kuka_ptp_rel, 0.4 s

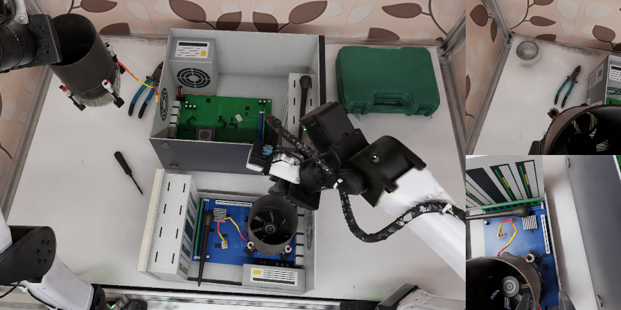R joints 35 80 70 -54 -24 -35, 231 -63 193, 11 57 -81, 97 -23 -3, 20. L joints -2 103 142 -86 -7 -7, 403 318 401, 69 12 -71, 16 -99 -1, 9. Camera -3 1 857, 41 2 -91, 0 -100 -2

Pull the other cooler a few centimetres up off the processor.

R: PTP_REL {A1 0.00, A2 -0.13, A3 -0.30, A4 0.21, A5 0.11, A6 0.20}
L: PTP_REL {A1 9.31, A2 6.32, A3 -2.44, A4 8.55, A5 2.54, A6 2.37}
L: GRIP(0.0)
